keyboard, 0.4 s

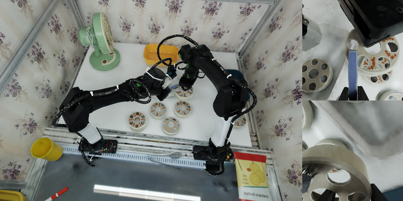R 194 745 506, 1 100 -1, 52 0 86, 43. L 92 718 466, 63 66 41, 55 -1 -84, 10. Camera 894, 0 87 49, 100 0 0

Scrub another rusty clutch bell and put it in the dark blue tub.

R> d4 s3 e8 x43 L> a12 r12 s24 i1 e2 l2 x10
